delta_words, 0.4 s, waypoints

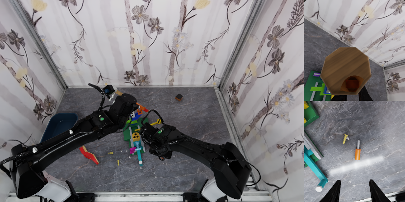R 45 795 328, 5 98 19, 96 0 -29, 43. L -111 588 494, 7 41 91, 80 -57 19, 14. Camera 903, 0 77 64, 100 0 0

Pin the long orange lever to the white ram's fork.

R right 10 down 31 away 5 tipaway 3 cw 4 tipright 2 open 1 L left 1 down 1 tipaway 0 close 14
